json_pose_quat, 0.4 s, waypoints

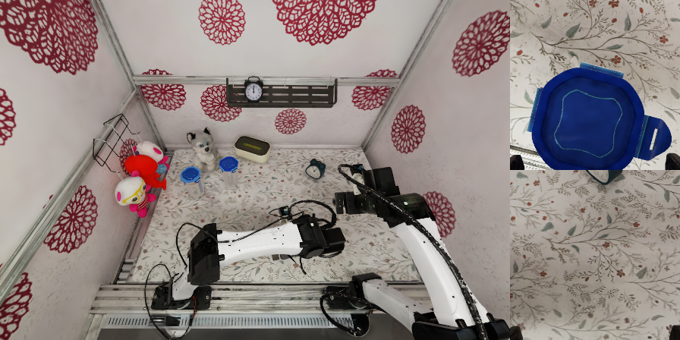R 248 -269 262, 57 5 -82, 8 -100 0, 92. L 138 -60 173, 40 10 -91, 26 -97 1, 93. Camera -130 53 879, 64 0 -77, 0 -100 0
{"right": {"position": [0.248, -0.269, 0.262], "rotation": [0.013, -0.952, -0.039, -0.302], "gripper": 0.092}, "left": {"position": [0.138, -0.060, 0.173], "rotation": [0.026, -0.968, -0.129, -0.212], "gripper": 0.093}}

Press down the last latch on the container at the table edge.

{"right": {"gripper": 0.093}, "left": {"position": [0.137, -0.064, 0.163], "rotation": [0.017, -0.968, -0.126, -0.215]}}
